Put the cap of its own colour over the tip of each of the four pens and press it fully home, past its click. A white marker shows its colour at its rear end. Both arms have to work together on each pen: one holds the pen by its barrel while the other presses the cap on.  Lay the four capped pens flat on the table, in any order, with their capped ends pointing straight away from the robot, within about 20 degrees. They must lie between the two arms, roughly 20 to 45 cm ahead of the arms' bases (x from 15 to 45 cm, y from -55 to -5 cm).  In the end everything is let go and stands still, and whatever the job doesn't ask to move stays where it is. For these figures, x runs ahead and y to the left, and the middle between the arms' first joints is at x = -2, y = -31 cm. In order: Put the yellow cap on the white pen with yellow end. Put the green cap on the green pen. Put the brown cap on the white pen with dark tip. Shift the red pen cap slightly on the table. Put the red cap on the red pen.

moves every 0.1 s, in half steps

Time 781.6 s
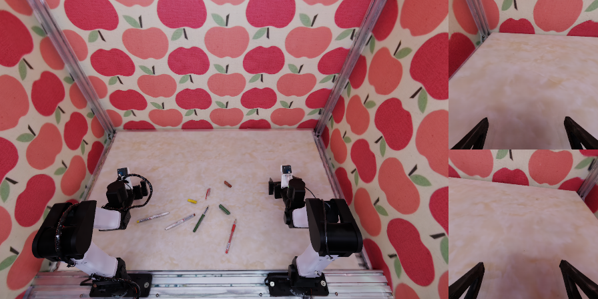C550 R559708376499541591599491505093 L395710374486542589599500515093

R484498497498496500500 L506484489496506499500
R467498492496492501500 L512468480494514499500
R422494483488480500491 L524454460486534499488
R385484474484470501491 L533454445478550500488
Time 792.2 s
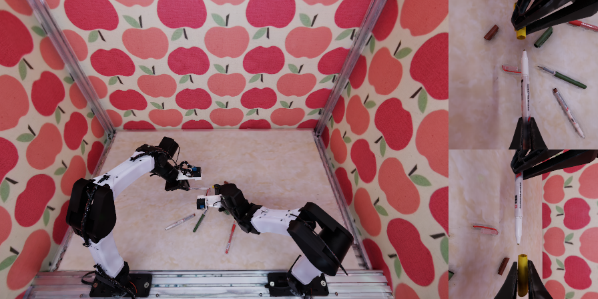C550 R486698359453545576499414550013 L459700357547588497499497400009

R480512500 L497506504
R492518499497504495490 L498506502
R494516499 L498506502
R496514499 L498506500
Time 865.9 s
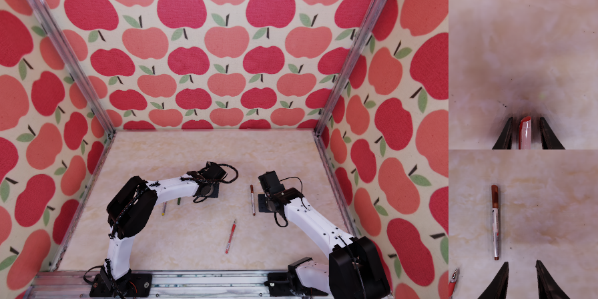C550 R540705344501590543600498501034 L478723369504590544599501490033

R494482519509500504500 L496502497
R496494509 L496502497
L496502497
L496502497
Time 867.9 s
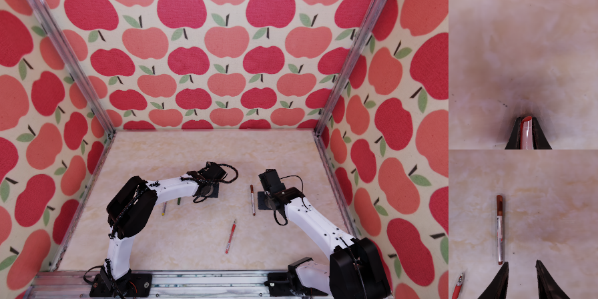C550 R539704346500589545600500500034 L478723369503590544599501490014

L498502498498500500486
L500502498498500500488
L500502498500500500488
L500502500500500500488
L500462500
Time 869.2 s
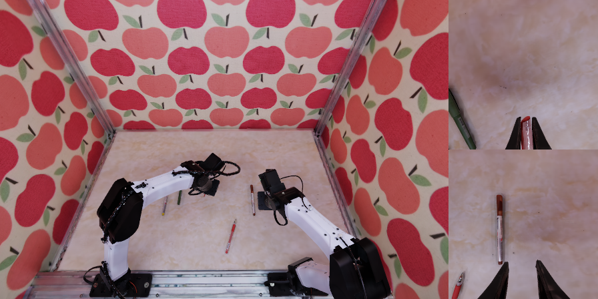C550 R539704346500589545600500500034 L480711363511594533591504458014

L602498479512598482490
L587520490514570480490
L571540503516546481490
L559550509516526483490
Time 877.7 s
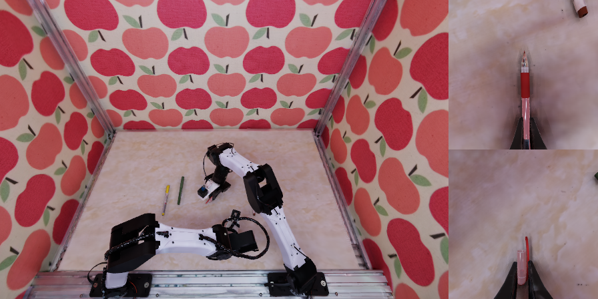C550 R482721358471588462422501563014 L501723314510590542596503471007

R506400501503498494490 L498428500
R500382502 L506412501
R524386525511510504490 L484402519501512494494
R548392550521518508490 L462396538501522492494
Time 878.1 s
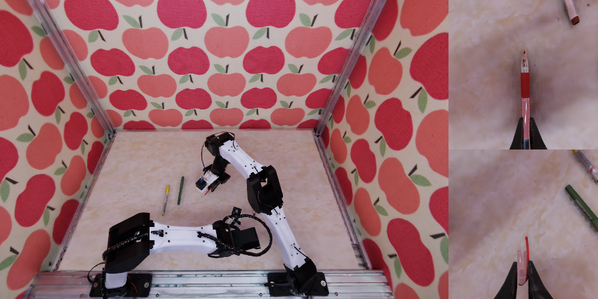C550 R482709361470589467422497563014 L500715315509591541595505469007

R571400575534528515490 L433406563501544492494
R588386604549536522490 L411426585501560494494
R592378615561538524490 L408448586503578494494
R583376620568536525490 L425454581503592493494
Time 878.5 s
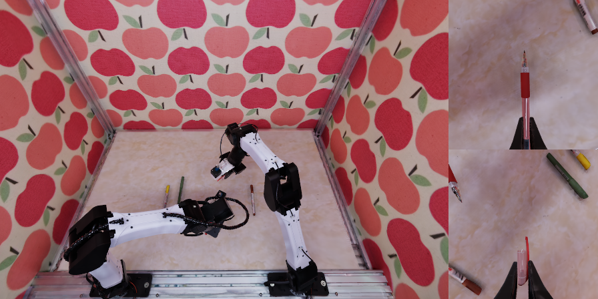C550 R497698374460591488435481574014 L483708327516593534587504450007

R583380611569536521490 L443452573504602489494
R590380605569536521490 L450450570507606485494
R595372598572536518490 L448452568509610485494
R605362591574538518490 L443452564509612485494
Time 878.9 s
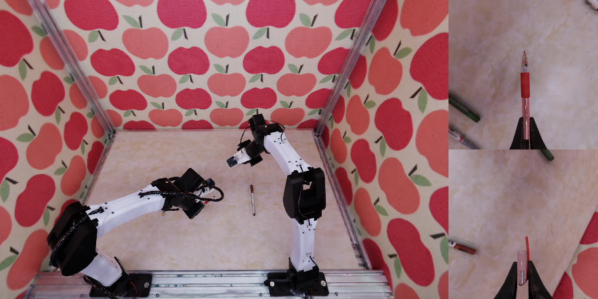C550 R514688385455587519451458576014 L469705340529594521560499420007

R611350582577538515490 L437450565509612485494
R613344570579538513490 L436446571509610483494
R615340557579538511490 L444454567509600485494
R620338545580538509490 L454460558507590487494
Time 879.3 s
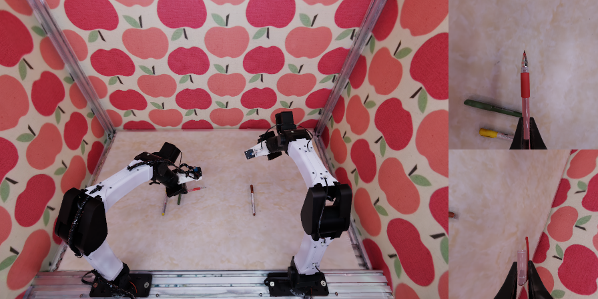C550 R533675392459575551467435569014 L456700356537593506523497403007

R614336530578536505490 L495472526505568487494
R608336519579536503490 L527484499505546487494
R572362508573532504490 L530486481504528489494
R540384502566528506490 L527482487504518489494
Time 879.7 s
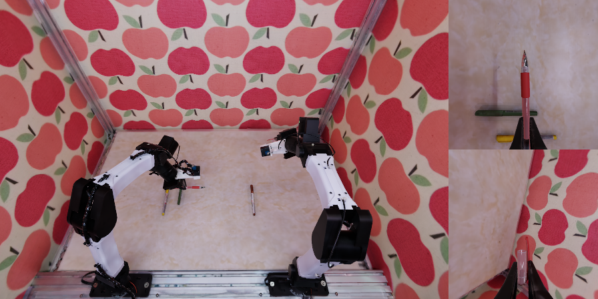C550 R549663391469558575478419554014 L456700358539592498503496400008

R484430501551520512490 L517480495504510489494
R443460501542514516490 L511480498504508489494
R399490495531506520490 L512480500504506489494
R382506490524504523490 L512482500504506489494
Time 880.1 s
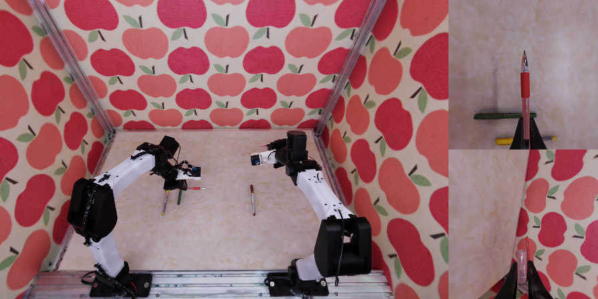C550 R538672387469554579482416551014 L457700357540591496501496400007

R380508479520504524490 L510482502506504491494
R381506471519506526490 L506484503505502493494
R386508458517506526490 L503486505505502495494
R390510448517506528490 L503486505505500497494
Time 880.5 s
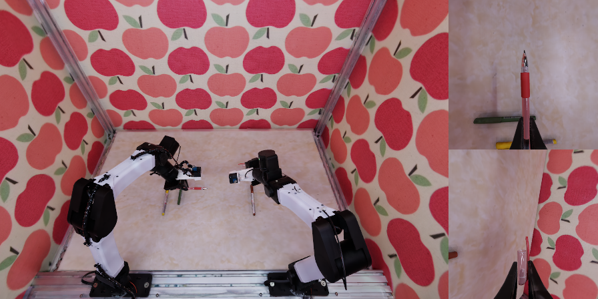C550 R517689376463557574484418555014 L458700357543590495499496400007

R397508440517506530490 L502488502
R403506435516508532490 L501488504
R404496437516508532490 L499490504
R405488441516510534490 L500496502
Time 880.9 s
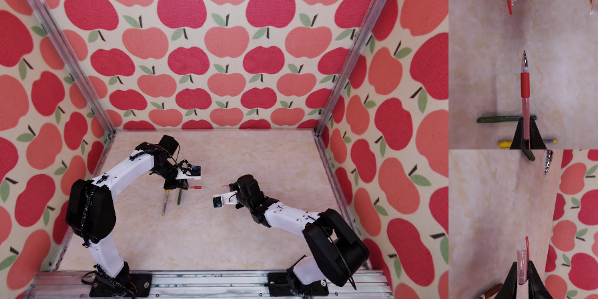C550 R500702359457558569485420558014 L458698357544590497498498400007

R421468479519512530490
R437460508517514528490
R464446530518516524490
R477436534518514524490
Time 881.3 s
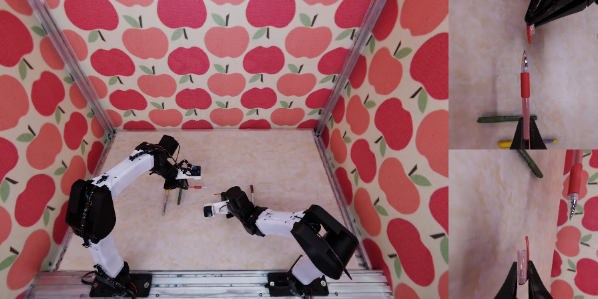C550 R494707354458557570488420558014 L458698357544590497498498400007

R479428533520510524490
R476428530518508522490
R476432528518506522490
R477434526517506519490
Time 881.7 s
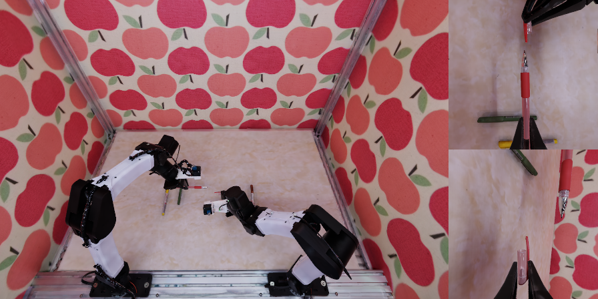C550 R493705356458554573491418557014 L458698357544590497498498400007

R477440524515504519490
R482454517512502514490
R492472509507500507490
R498486502
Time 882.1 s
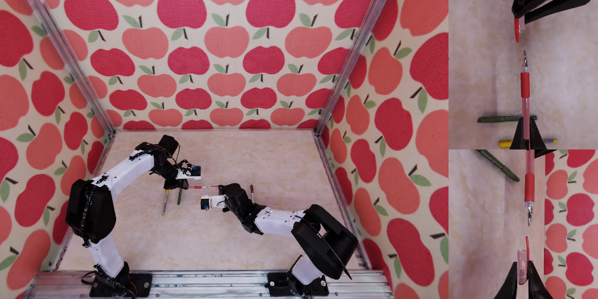C550 R491699358456548576497415552014 L458698357544590497498498400007

R500494500
R500494500
R500494498
hold
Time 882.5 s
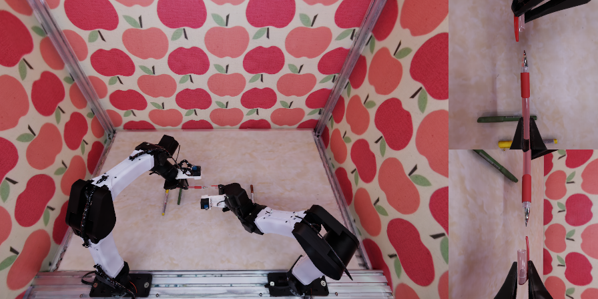C550 R491698358455547576498414552014 L458698357544590497499498400007

hold
R500504498
R502508498
R500508498
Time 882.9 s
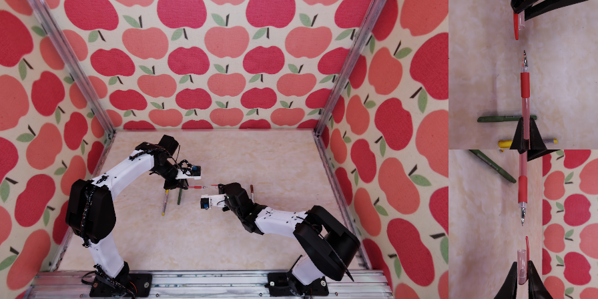C550 R491697358455546576498414551014 L458698357544590497499498400007

R500508498
R500506498
R500504500
hold
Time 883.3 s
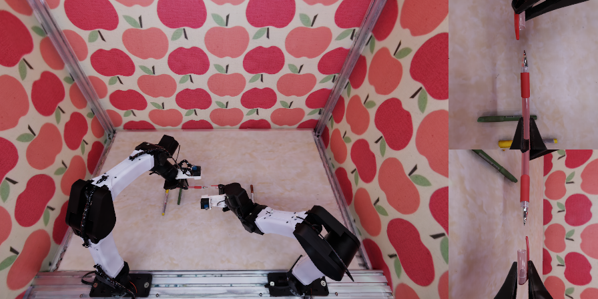C550 R491698358456547576498414552014 L458698357544590498499498400007

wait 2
R494502501 L500506502
R488500500 L501510506
R482502501 L501510504
R480506500 L502512502
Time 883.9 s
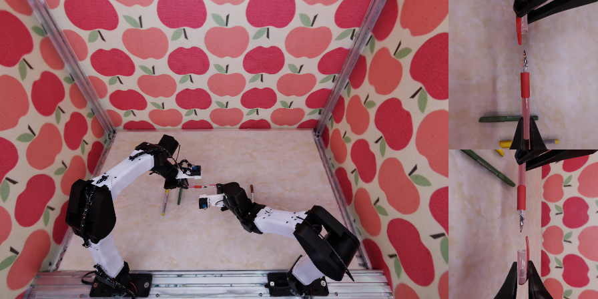C550 R488696358454546576498414551014 L458698358544590498499499400007

R489512502 L500512500
R498516502 L500512500
R504516501496506499490 L498512500
R504514503 L498512498
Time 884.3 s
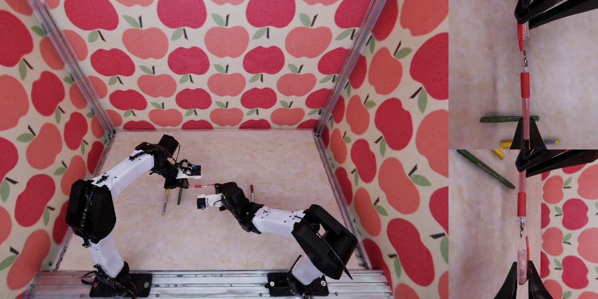C550 R487696358454546576497414550014 L458698358544590499499499400007

R502514502 L498512498
R502514500 L500512498
R502512500 L500512498
R502508500 L498510498
